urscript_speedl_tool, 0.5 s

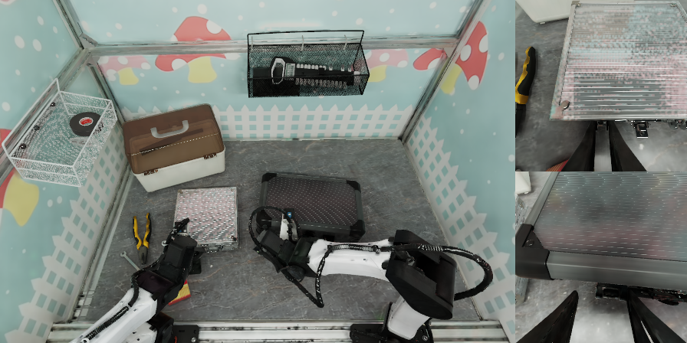R 80 822 389, 2 71 70, 100 0 -3, 60. L -217 836 354, -4 72 70, 100 0 5, 14. Camera 883, -1 78 62, 100 1 0

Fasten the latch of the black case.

speedl(in_tool([-0.034, 0.058, -0.048, 0.07, 0.04, -0.09]), a=5) # right
rq_move(111) # right
speedl(in_tool([0.000, 0.000, 0.000, 0.00, 0.00, 0.00]), a=5) # left
rq_move(255) # left
